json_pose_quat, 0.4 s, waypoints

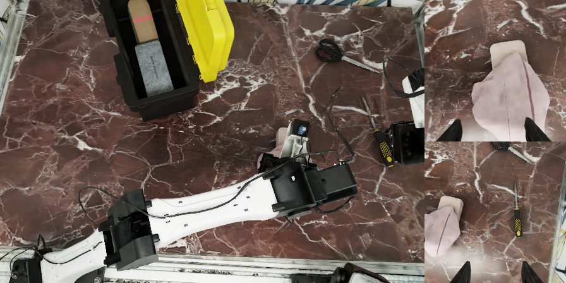R 281 -362 247, 48 8 -87, 21 -98 2, 52. L 250 -171 114, 57 -5 -82, -16 -99 -5, 63. Camera 18 -37 891, 34 2 -94, 5 -100 -1
{"right": {"position": [0.281, -0.362, 0.247], "rotation": [0.015, -0.962, -0.104, -0.251], "gripper": 0.052}, "left": {"position": [0.250, -0.171, 0.114], "rotation": [0.002, -0.951, 0.083, -0.298], "gripper": 0.063}}

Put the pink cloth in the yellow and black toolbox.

{"right": {"position": [0.283, -0.363, 0.249], "rotation": [0.026, -0.961, -0.114, -0.252]}, "left": {"position": [0.251, -0.198, 0.104], "rotation": [-0.016, -0.929, 0.041, -0.368], "gripper": 0.062}}
